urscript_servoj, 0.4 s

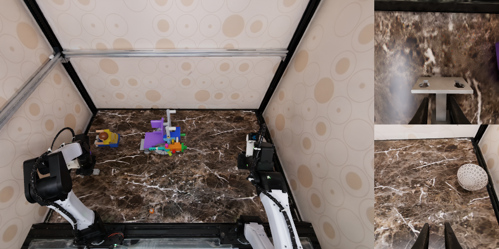R joints -3 49 46 -38 0 -1, 278 -320 210, 76 -3 -65, -4 -100 0, 21. L joints 18 103 60 -43 -15 -73, 283 449 20, -2 26 -97, 100 4 -1, 27. Camera -109 -58 888, 64 -1 -77, 0 -100 1
servoj([-0.0509, 0.8501, 0.7979, -0.6568, -0.0055, -0.0101]) # right
rq_move(198) # right
servoj([0.3191, 1.8037, 1.0394, -0.7426, -0.2617, -1.2687]) # left
rq_move(183) # left

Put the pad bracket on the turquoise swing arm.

rq_move(201) # right
servoj([0.3231, 1.8080, 1.0365, -0.7264, -0.2571, -1.2552]) # left
